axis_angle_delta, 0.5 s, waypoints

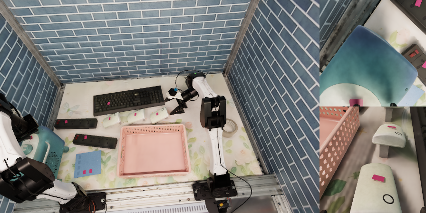R 426 -136 99, -21 84 -50, 97 23 -1, 87. L 247 470 239, 17 11 -98, 61 -80 1, 29. Camera -119 -46 904, 57 -4 -82, -9 -100 -1

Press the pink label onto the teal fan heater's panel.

right position: 0.0 0.0 0.0; rotation: -0.35 -0.93 0.13 0.1; gripper: 8.8
left position: -0.6 -0.1 3.9; rotation: 0.62 -0.78 -0.06 4.5; gripper: 6.6
